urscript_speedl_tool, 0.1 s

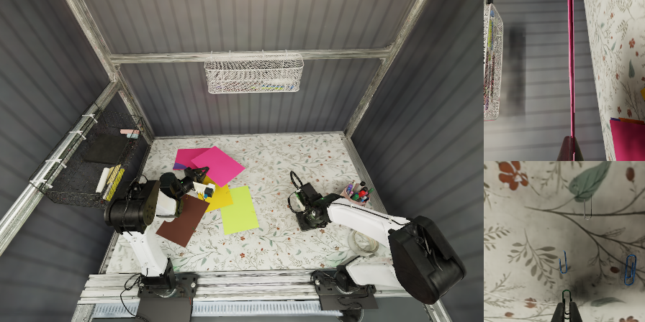R 240 794 288, 2 99 15, 98 -5 20, 6. L -181 698 504, 65 9 76, -7 100 -6, 1. Camera 821, -2 79 62, 100 3 0

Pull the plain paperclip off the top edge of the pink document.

speedl(in_tool([-0.037, 0.002, 0.009, -0.03, -0.02, -0.04]), a=5) # right
rq_move(252) # right
speedl(in_tool([-0.086, -0.012, 0.024, -0.01, -0.35, -0.04]), a=5) # left
rq_move(255) # left
